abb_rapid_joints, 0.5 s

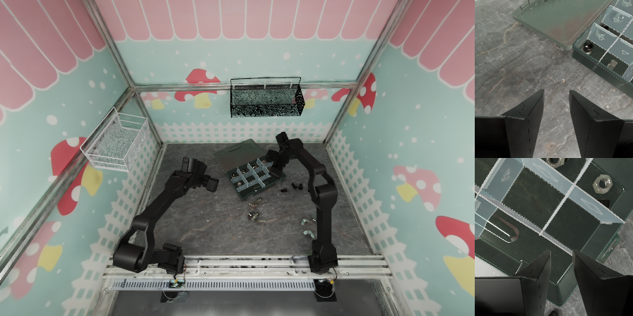R joints 13 126 109 -61 -7 -50, 459 -177 88, 17 18 -97, 89 -45 8, 20. L joints -13 78 54 -25 8 8, 356 195 156, 61 -29 -74, -42 -91 1, 23. Camera -128 38 895, 64 0 -77, -1 -100 0
T_ROB_R: MoveAbsJ [13.2,125.8,109.0,-61.2,-7.4,-50.1], vmax, fine, tool0;
T_ROB_R: g_MoveTo 20.4;
T_ROB_L: MoveAbsJ [-13.5,77.7,54.3,-24.7,7.6,7.8], vmax, fine, tool0;
T_ROB_L: g_MoveTo 23.5;

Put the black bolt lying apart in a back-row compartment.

T_ROB_R: MoveAbsJ [13.2,117.3,95.9,-64.1,-3.5,-75.7], vmax, fine, tool0;
T_ROB_R: g_MoveTo 21.6;
T_ROB_L: g_MoveTo 24.0;
